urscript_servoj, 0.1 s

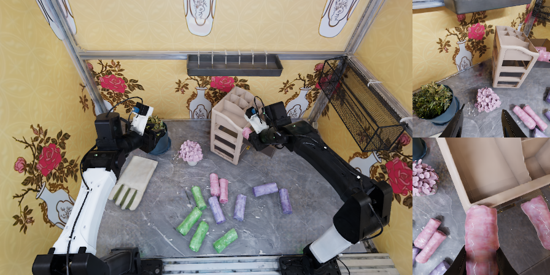R joints 22 93 88 -45 -1 -11, 402 -140 248, 58 25 -78, 51 -85 11, 28. L joints 1 69 68 -24 33 14, 367 216 345, 77 -54 -35, -57 -82 0, 45. Camera -140 63 885, 65 -2 -76, -2 -100 1
servoj([0.3887, 1.6189, 1.5276, -0.7934, -0.0216, -0.1866]) # right
rq_move(176) # right
servoj([0.0115, 1.2127, 1.1822, -0.4115, 0.5726, 0.2463]) # left
rq_move(130) # left

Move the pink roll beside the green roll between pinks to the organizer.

servoj([0.3559, 1.6615, 1.4512, -0.7338, -0.0418, -0.2150]) # right
rq_move(255) # right
